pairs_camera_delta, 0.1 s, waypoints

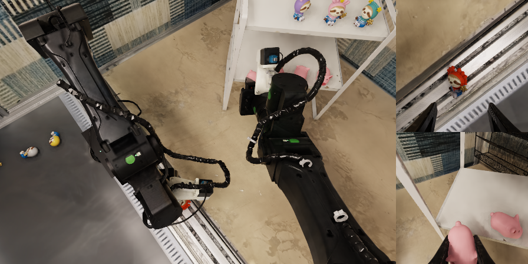R 135 -121 610, -9 -66 75, 100 -8 5, 29. L -64 173 621, 23 53 81, 4 83 -55, 60. Camera 700, 0 -42 -91

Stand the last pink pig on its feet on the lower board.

R: position x=+3 y=-12 z=-14 rotation rx=+3.6 ry=+0.8 rz=+1.2 grip=-4 | L: grip=+1
